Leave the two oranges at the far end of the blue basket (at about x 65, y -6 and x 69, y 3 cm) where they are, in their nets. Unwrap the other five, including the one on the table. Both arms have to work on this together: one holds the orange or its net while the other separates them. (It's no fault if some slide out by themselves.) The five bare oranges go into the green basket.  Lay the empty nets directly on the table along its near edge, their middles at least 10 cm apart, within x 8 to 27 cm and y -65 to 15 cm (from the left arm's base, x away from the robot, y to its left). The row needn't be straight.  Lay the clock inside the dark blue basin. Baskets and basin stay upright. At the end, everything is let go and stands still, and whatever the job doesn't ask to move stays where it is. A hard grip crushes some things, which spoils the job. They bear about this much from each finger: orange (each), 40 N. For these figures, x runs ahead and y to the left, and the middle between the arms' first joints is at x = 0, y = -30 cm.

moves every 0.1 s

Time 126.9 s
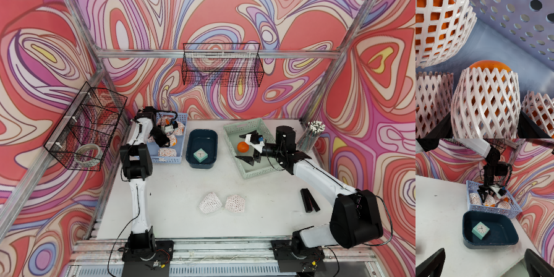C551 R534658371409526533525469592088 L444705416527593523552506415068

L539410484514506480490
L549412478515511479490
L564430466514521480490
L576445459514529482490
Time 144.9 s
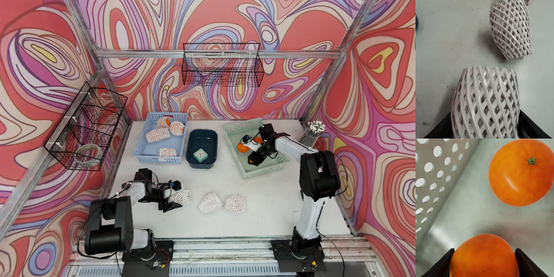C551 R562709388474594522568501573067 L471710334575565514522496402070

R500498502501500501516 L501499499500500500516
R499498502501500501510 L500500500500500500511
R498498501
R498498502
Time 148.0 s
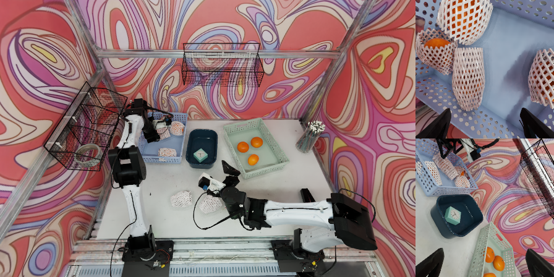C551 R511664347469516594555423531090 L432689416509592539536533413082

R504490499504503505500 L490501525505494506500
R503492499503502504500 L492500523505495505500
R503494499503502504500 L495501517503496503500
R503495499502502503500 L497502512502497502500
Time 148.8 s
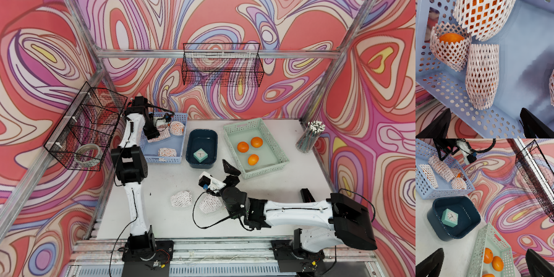C551 R511662347469513594557423529090 L429689421503591542538538416082

R503497499502501502500 L500502505
R503498498 L500503505
R503498498 L500503505
R503498498 L500503505
R503498499 L500502506
R503498499501501502500 L500502506
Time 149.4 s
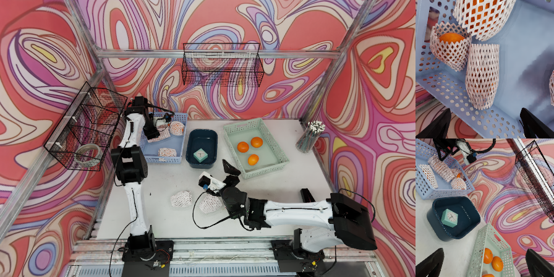C551 R511662347469513594557423529090 L429689421503591542539538416082

R503498498 L501502505
R503498498501501502500 L501502505
R503498499501501502500 L501502505
R503498499501501502500 L501502505
R503498498501501502500 L500502505
R503498498 L500503504
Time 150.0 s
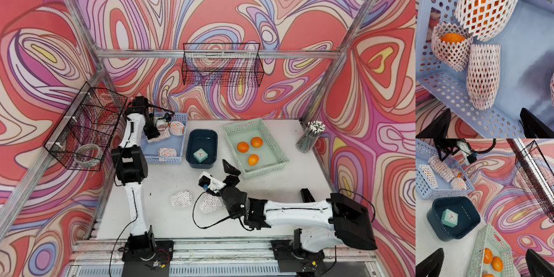C551 R511662347469513594557423529090 L429689422503590543539538416082

R503498499501501502500 L500503504
R503498499501501502500 L500503504
R503498498501501502500 L500503503
R503498498501501502500 L500503503
R503498499501501502500 L500503503
R503498499501501502500 L500503503
R503498498501501502500 L500503503
R503498498501501502500 L500503503
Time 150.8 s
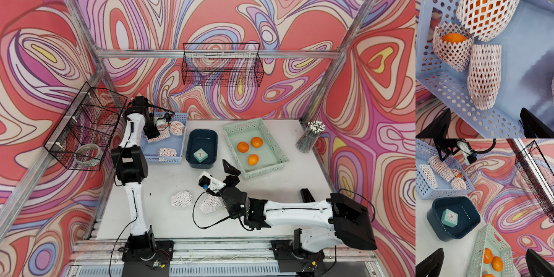C551 R511662347469513594557423529090 L429689422503590543539539417082

R503498498501501502500 L501503502
R503498499501501502500 L501506503500500501500
R503498498501501502500 L501508504501500502500
R503498498 L501516508503501503500
R503498498 L501521511504502505500
R503498499 L501523516507502507500
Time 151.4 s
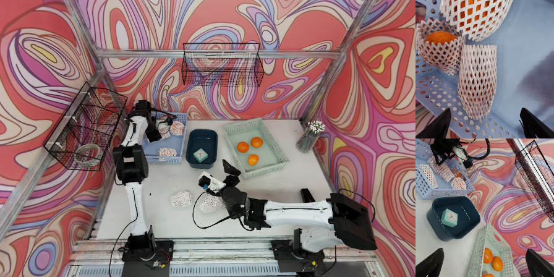C551 R511662347470513594557423529090 L430696422501591542538538416082

R503498499 L500520522511503508500
R502498499 L499519525510503507500
R502497499501501503500 L498514527509502505500
R502497499501501503500 L496509527508501503500
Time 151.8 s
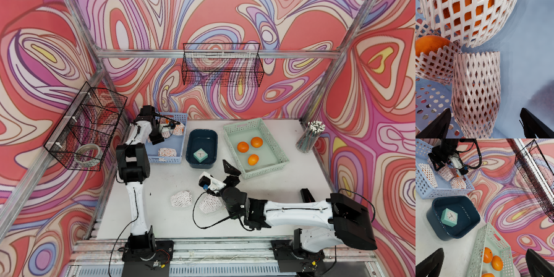C551 R511662347470513595557423529090 L431705427497589546534544417082

R502497499 L497512522505501502500
R501498499 L498510518504501502500
R501498499 L498505516504501502500
R501498499 L498505513503501502500
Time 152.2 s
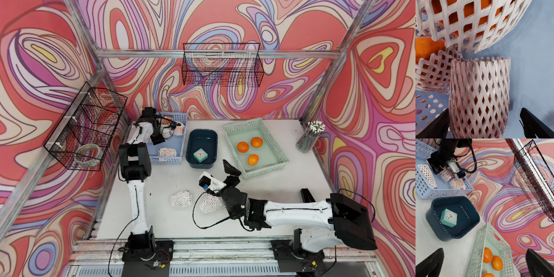C551 R511662347470512595558423528090 L430709430497588548534546418082

R501498499 L499504513503501501500
L499503511503501501500
L499503511503501501500
L499503511503502501500
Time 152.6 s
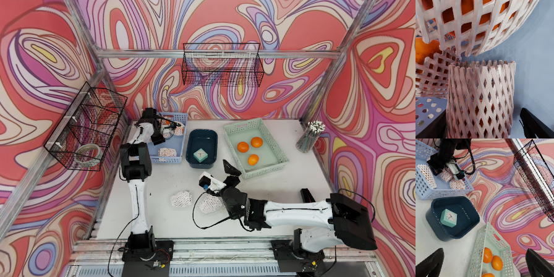C551 R511662347470512595558424528090 L430711431496588548534546418082

L500503511
L500500510
L500498508
L500498507
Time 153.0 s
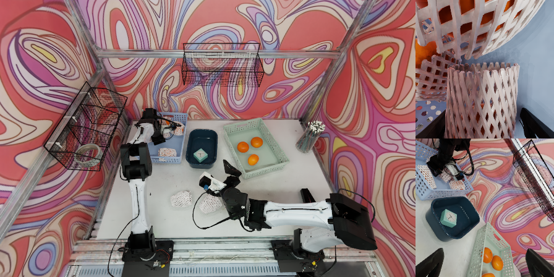C551 R511662347470512595559424528090 L430712432496587548534547418082

L500498507
L500498507
L500499507
L500499507
L500499507
L500498507
L500498507
L500499507
L500498507
L500498507
L500499507
L500498507
L500499507
L500499507
L500498507
L500498507
L500499506
L500499506
L500499506
L500499506
L500499506
L500499506
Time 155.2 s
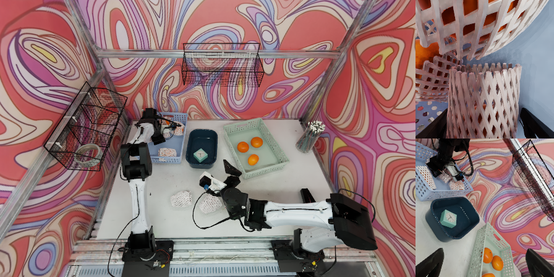C551 R511661346470511595559424528090 L430712433496587549533547418082

L500499505
L500499504
L500499502
L500499502
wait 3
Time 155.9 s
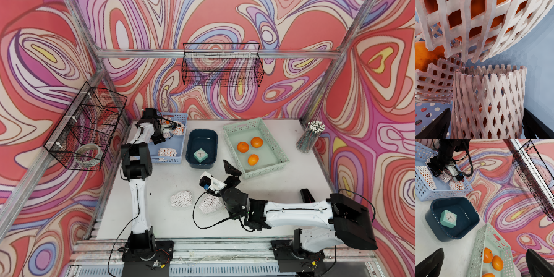C551 R511661346470511595559424528090 L429712434496586550532548419082

hold
L500499500500500500494
L500500500500500500494
L500499500500500500488
L500499500500500500488
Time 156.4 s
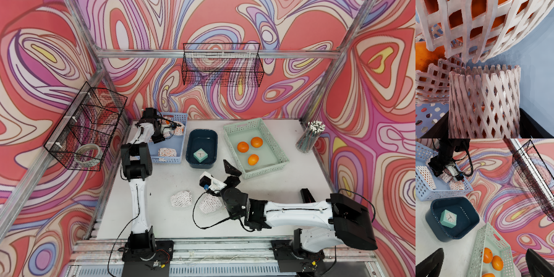C551 R511661346470511595559424528090 L429712434496586550532549419072

L500499500500500500488
L500499500500500500488
L500499500500500500488
L500499500500500500488
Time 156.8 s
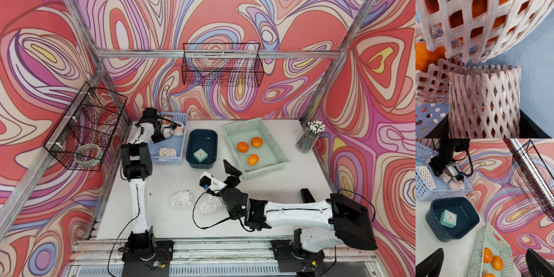C551 R511661346470511595559424528091 L429712434496586550532549419068

L500499500500500500494
L500499499500500500494
L500499499500500500494
L501499500500500500504
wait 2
R500502498500499498500 L501497496500500500490
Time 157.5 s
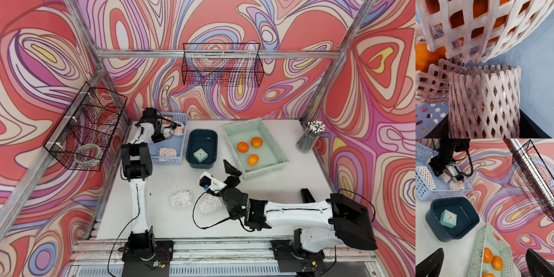C551 R511661346470511595559424528091 L429712434496586550532549419068

R499503496500497496500 L501494493
R498506491500495492500 L501486484
R496508487500492487500 L502478476
R494510486500490485500 L502464462
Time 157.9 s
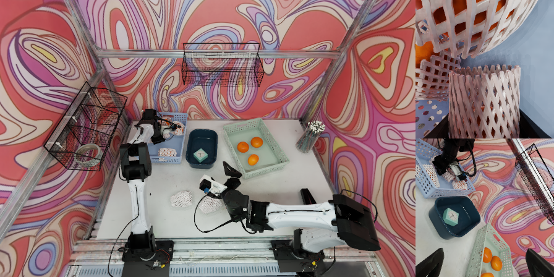C551 R511662344467513594554421530091 L430712430496587549532547418068

R494511486499490484500 L502450454
R495511489499492486500 L503436451
R495510492499494488500 L504426452505499500490
R496508495500495492500 L512431454505496496490
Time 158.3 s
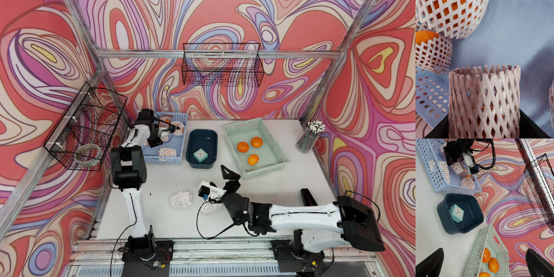C551 R510664341463517591543416533091 L431698416497588548532546417068

R497506497500497494500 L520443453503493492490
R497503498500497496500 L535460453496482484490
R498502499500498497500 L548472452490473477490
R498502499 L556479454484466474490
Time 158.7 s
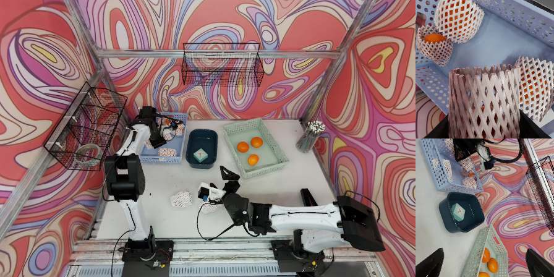C551 R510665340462518591541415534091 L442687404501590544549538422068

R498502499 L558479454479461473490
R498501499 L555475457479458471490
R498501499 L552481458478457469490
R498501499 L551493454476457467490
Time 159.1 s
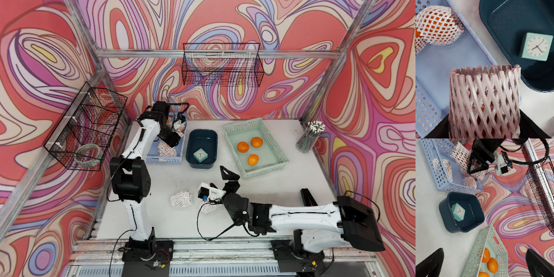C551 R510665340462518591541415534091 L460680395512594531580509441068

R498501499 L552496454477457465490
R498501499 L559490455482457464490
R498501499 L563484454487457463490
L563473460487458467490
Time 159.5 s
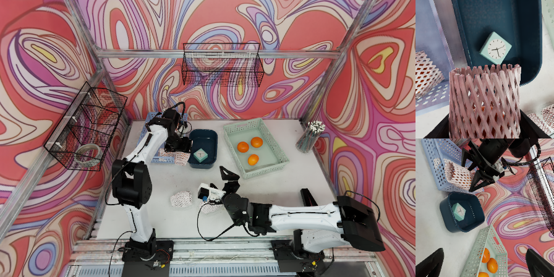C551 R510665340462519591539415534091 L477683381530593519594474478068

L561466469486459471490
L553470478483463476490
L544479477479467480490
L532481481481473484490
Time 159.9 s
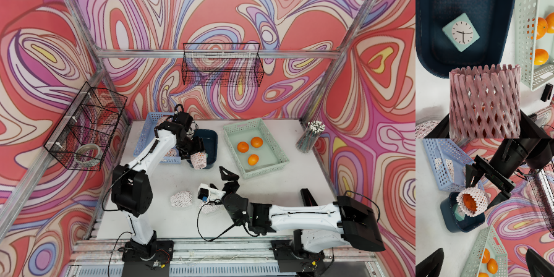C551 R510666340461519590539414535091 L493678373542589517588455515068

L524482484484478488490
L517486486487483491490
L514490486488487493490
L509493488491491495490
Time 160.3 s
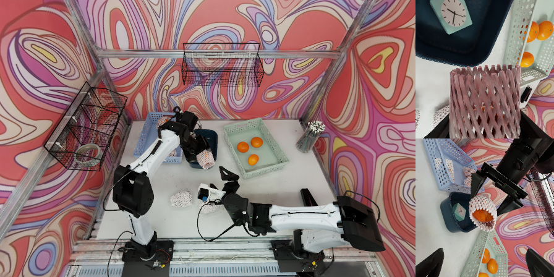C551 R510666340461519590539414535091 L499675371547587514581451533068

L505493492494495497490
L502495494497497498490
L501496494498498498490
L501496494
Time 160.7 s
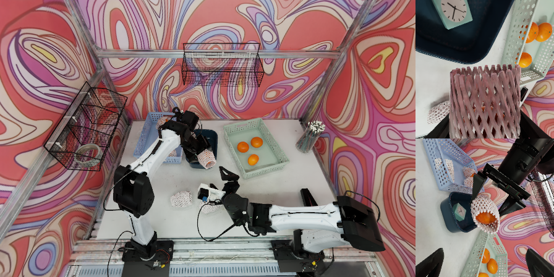C551 R510666340461519590539414535091 L500674370547587513579451537068

L501497494
L501497494
L501496494
L501496494
L501496494
L501497494
L501496494
L500497494
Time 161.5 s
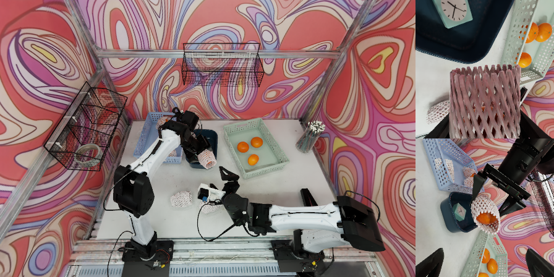C551 R510666340461519590539414535091 L500674370548587513578451538068

L500497494
L500497494
L500497495
L500497495
L500497495
L500497495
L499497495
L499497495
L499497496
L499496496
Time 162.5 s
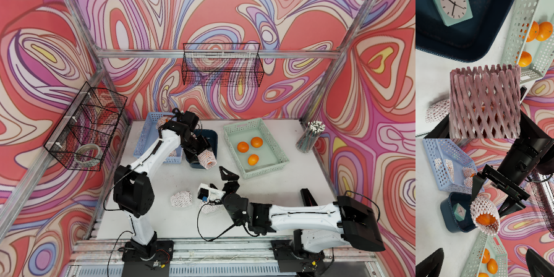C551 R510665340461519590539414534091 L500675370548587512578451539068

L499496496
L499496497
L499496497
L499496497
R499500504 L499495497
R497501507500500499500 L499495497
R493502515500500496500 L499496497
R489504522499499493500 L499495497
R488507529499499492500 L499495497
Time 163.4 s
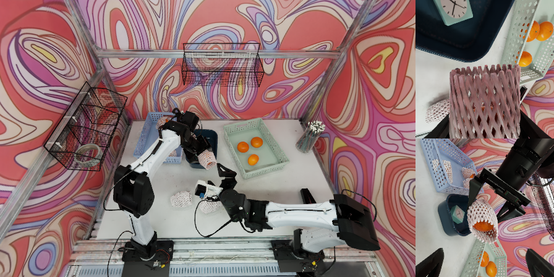C551 R507664344462520590538414534091 L500675370548587512578451539068

R488510531499499492500 L499495497
R488514531500498493494 L499496497
R488515530500498495494 L499495497
R490511525500497497500 L499496497
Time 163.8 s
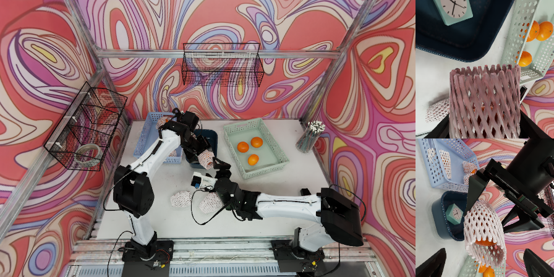C551 R504669354464523590532412536085 L500675370548587512578451539068

R490505521501497500495 L499496497
R491501518501498501495 L499496497
R492501516 L499496498
R493502514 L499496498
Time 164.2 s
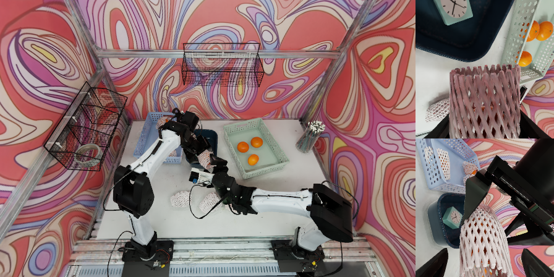C551 R502670359463524590531412536081 L500675369548587512578451539068

R495503513 L499496498
R496503511 L499496498
R497503511 L499496498
R497503511 L499496498
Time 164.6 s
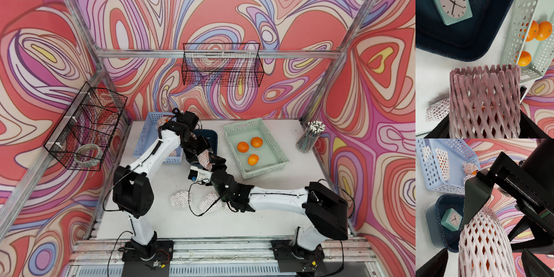C551 R501670361463524590531412536081 L500674369548587513578451538068

R497502512 L499498498
R498502510
R499501507
R499501505
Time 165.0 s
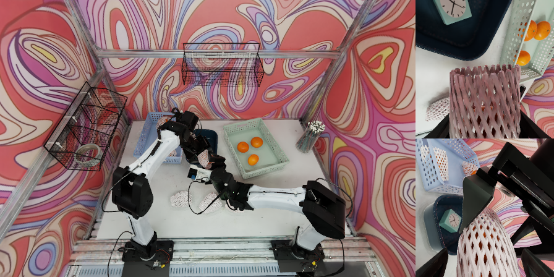C551 R500671362463524590531412536081 L500673369549586513578450538068

R500501505
R500501505
R500501505
R500501505
R500501505
R500500505
R500500504
R501500503
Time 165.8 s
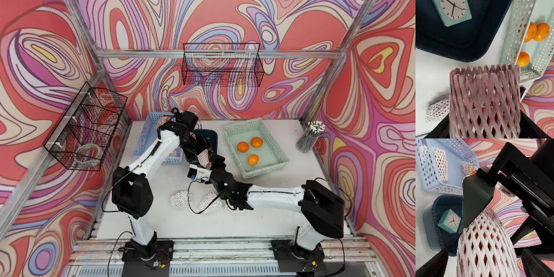C551 R500671363463523590531412536081 L500673370549586514578450538068

R501500503 L500501498
R501500503 L500501498
R501500503 L500501498
R501500502
R501500502
R501500502 L501500498
R501500502
R501500502
R501500502
L500500498
L500500497
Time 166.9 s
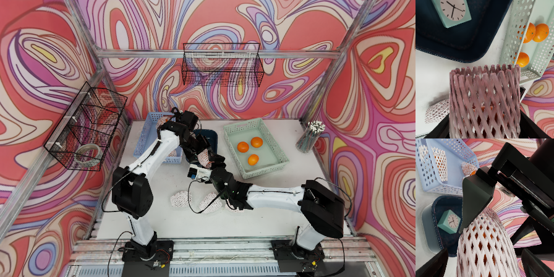C551 R500671363462523590531412536081 L500673370549586514578450538068

L501500497
L501501497
L501500497
R501501500500500500495 L501501497
R500501500500500500495 L501501497
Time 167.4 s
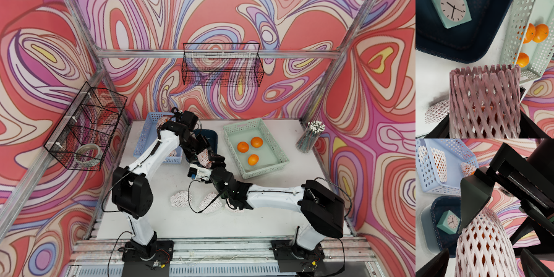C551 R500670364462522590532412535078 L500673370548586515578450538068

R500501500500500500490 L501500497
R500502499500500499490 L501500497
R500503499499500499490 L501500497
R500505498499499498490 L502500497
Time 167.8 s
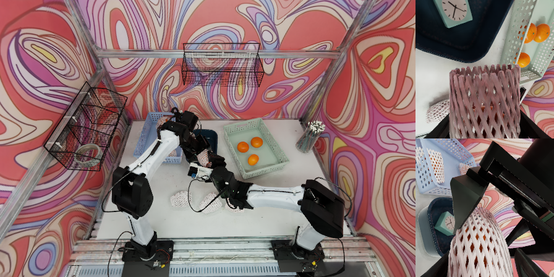C551 R500670364462521590533412535063 L500673370548586514578450539068

R499505497499499498490 L502500498
R500504497499500498490
R500502496499500498490 L499500502
R501502496499500499490
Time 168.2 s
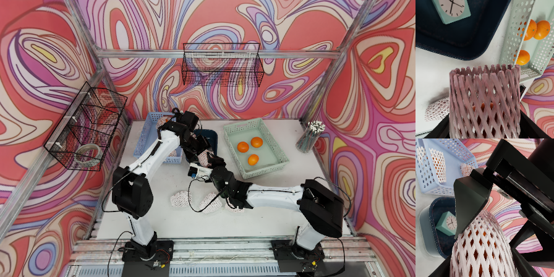C551 R500670364462522590532412535055 L500673369549586513578450538068

R501502497499500499495
R501502496499500499495 L498500501
R501502496499500499495
R500502496499500499505
R500502496
R501502497
R501502497
R501502496
R500502496
R501502496
R501502497
R501502496
R501502496
R501502497
R501502497
R501502497
R501502496
R501501497
R501501497
R501501497
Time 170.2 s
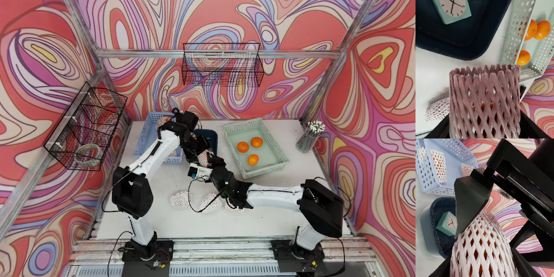C551 R500671364461522589532412536055 L500673369549586513578450538068

R501501497
R501501497
R501501497
R501501497
R501501497
R502501498
R502501499 L501499502
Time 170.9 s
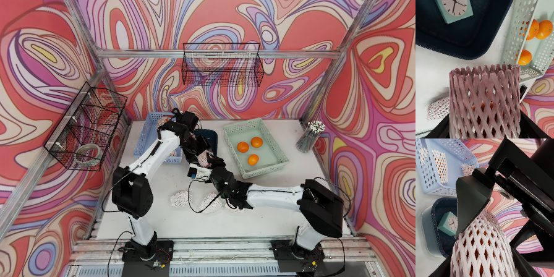C551 R500671364461523589532412536055 L500674368548587512578451538068

R502500499 L502499502
R502500499 L502499502
R502500499499504498500 L501499502
R502501499497508496500
R503500499497511492500 L500500502
R505501500497513489500 L501500502
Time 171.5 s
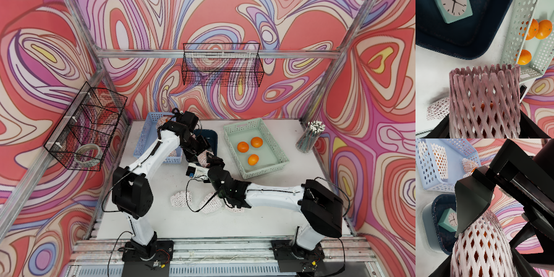C551 R500671364467527590530412537055 L500674368548587512578451538068

R505501499501507483500 L500500502
R506501498504501477500 L500501503
R506500497506498475500 L500501504
R506501495506496473500 L499502505
